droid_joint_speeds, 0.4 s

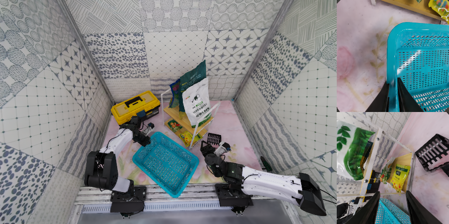R joints 64 45 19 -7 53 89, 222 -157 159, 93 10 -36, -26 -51 -82, 53. L joints -9 85 57 -49 18 28, 285 202 97, 15 -35 -92, -64 -75 18, 17. Camera -107 66 894, 63 -1 -78, -3 -100 -1

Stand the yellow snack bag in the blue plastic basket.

[0.17, 0.47, -0.06, 0.48, 0.18, 0.29, 0.43, 0.40, 0.00, 0.01, -0.09, 0.07, 0.25, 0.97]
